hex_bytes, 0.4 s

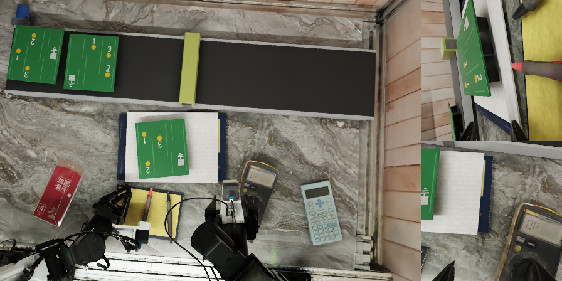R 35 847 -45, -1 76 65, 100 -2 4, 68. L -225 923 -29, 47 45 76, -15 89 -44, 30. Camera 981, -1 99 11, 100 1 0

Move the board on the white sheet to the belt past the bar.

7FB8017FE8077FF81841580E7FE7FE8058137F7A99
